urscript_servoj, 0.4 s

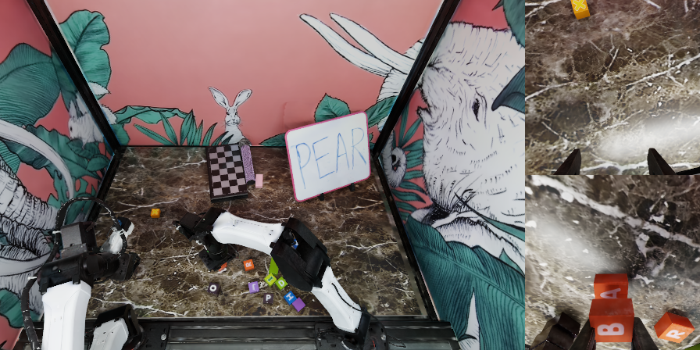R joints 62 129 104 -67 1 24, 203 72 46, -1 -2 -100, 62 -79 1, 28. L joints 20 40 40 -64 14 28, 170 321 148, 47 -10 -88, -21 -98 -1, 54. Camera -136 -36 910, 63 -2 -78, -1 -100 2
servoj([1.0820, 2.2488, 1.8188, -1.1722, 0.0159, 0.4118]) # right
rq_move(178) # right
servoj([0.3465, 0.7053, 0.7010, -1.1143, 0.2407, 0.4839]) # left
rq_move(107) # left

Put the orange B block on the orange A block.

servoj([1.0805, 2.2610, 1.7815, -1.1133, 0.0106, 0.4199]) # right
rq_move(205) # right
